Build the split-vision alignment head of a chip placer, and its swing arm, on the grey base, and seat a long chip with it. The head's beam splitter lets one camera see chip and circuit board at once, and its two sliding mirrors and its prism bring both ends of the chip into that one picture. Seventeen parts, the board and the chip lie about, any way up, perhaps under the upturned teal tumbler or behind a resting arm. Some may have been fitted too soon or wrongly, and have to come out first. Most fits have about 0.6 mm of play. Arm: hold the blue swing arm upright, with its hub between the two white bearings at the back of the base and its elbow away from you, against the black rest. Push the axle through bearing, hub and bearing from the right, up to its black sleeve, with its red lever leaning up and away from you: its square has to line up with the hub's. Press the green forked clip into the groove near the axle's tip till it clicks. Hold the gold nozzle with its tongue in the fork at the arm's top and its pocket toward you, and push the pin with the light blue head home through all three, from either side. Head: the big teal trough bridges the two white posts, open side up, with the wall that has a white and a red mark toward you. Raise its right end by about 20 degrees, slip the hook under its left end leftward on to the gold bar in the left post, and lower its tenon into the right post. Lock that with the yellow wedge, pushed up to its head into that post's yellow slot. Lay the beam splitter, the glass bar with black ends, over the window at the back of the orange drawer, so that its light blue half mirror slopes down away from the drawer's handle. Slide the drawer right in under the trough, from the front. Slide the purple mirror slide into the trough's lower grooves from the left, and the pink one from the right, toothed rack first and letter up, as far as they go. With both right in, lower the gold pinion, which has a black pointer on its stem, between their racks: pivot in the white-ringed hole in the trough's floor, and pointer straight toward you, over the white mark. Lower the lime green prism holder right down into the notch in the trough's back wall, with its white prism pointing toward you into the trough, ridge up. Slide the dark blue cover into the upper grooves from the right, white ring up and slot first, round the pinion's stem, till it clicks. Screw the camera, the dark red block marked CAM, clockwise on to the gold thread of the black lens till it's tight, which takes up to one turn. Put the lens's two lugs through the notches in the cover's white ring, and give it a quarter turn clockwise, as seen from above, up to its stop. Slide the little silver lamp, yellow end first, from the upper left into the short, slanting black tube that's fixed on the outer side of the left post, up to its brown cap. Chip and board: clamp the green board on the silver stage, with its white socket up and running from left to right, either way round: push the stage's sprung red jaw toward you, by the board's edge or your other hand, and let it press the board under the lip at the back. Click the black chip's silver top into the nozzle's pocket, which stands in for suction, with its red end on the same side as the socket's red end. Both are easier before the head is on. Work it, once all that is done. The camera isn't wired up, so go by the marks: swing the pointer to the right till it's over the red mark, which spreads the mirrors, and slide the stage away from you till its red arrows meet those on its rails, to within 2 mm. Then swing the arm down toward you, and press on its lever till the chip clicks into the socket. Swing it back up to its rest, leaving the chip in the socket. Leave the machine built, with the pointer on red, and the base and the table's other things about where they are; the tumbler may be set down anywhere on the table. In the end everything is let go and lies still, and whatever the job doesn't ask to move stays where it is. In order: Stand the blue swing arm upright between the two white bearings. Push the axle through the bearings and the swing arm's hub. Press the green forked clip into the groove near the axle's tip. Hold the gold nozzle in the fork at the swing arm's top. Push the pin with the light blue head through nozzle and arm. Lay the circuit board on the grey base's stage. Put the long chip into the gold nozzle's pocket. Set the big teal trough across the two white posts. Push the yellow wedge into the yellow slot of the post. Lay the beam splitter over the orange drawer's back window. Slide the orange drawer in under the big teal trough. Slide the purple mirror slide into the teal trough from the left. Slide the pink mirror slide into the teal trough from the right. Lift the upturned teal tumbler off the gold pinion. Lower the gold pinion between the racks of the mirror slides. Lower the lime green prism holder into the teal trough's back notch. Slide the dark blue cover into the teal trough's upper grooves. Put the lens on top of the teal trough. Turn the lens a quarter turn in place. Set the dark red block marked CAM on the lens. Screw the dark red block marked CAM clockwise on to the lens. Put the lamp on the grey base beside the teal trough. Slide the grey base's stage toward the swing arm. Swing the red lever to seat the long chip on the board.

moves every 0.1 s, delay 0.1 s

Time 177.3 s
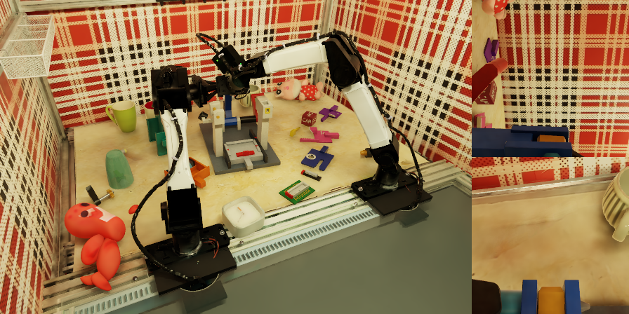C535 R495619525480552583597500524060 L488618528589500546501400499013

R499499501 L506501499
L506501499
R499498500 L506501499
L506501499
L506501499
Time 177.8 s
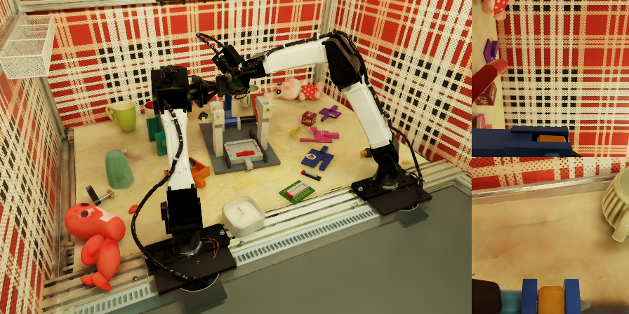C535 R495619525480552583597500524060 L488618528589500546501400498013

L506501499
L506501499
L503501500
L500500500500500500490
L497500501
L495500501
L495500501
L495499501
L495499501500499500518
L495499501500499500518
L495500501500499500515
L490502500
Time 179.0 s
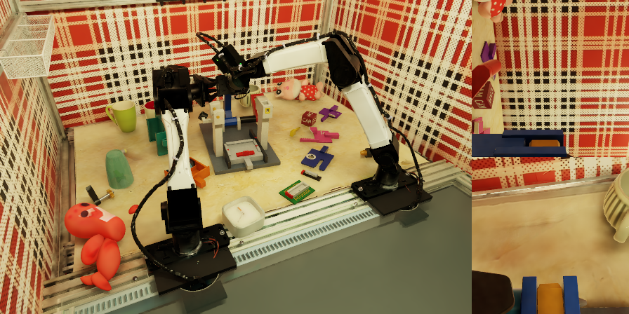C535 R495618525480552583597500524060 L490618529588499547501400497029

L489503499
L490503499
L490503499
L493503499
L495502500
